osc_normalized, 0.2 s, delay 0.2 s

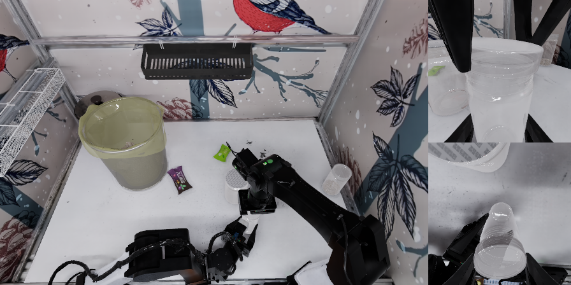R 210 -176 137, 4 3 -100, 7 -100 -3, 55. L 203 -168 57, 83 -56 -1, -56 -83 0, 54. Camera -128 -56 873, 65 0 -76, -1 -100 -1

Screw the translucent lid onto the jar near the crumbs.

[0.000, 0.003, -0.004, -0.008, 0.008, 0.000, 0.16, 0.000, 0.000, 0.000, 0.000, 0.000, 0.000, 0.14]
